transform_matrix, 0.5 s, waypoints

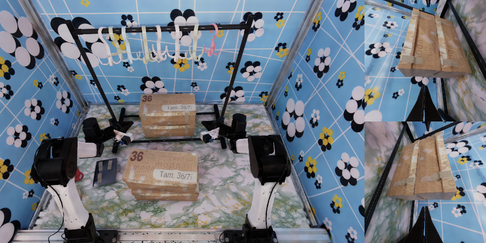R 482 -154 140, 57 80 -18, 29 0 96, 0. L 475 209 148, 64 -76 -14, -23 -2 -97, 0. Camera -118 -51 879, 64 1 -77, 0 -100 -1
right matrix: -0.765 0.294 0.573 0.482 0.601 0.005 0.799 -0.154 0.232 0.956 -0.180 0.140; gripper: 0.000
left matrix: -0.736 -0.231 0.637 0.475 -0.651 -0.020 -0.759 0.209 0.188 -0.973 -0.135 0.148; gripper: 0.000

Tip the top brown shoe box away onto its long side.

right matrix: -0.676 0.529 0.512 0.283 0.588 -0.030 0.808 -0.160 0.443 0.848 -0.291 0.142
left matrix: -0.772 -0.335 0.541 0.292 -0.571 -0.008 -0.821 0.225 0.279 -0.942 -0.185 0.142
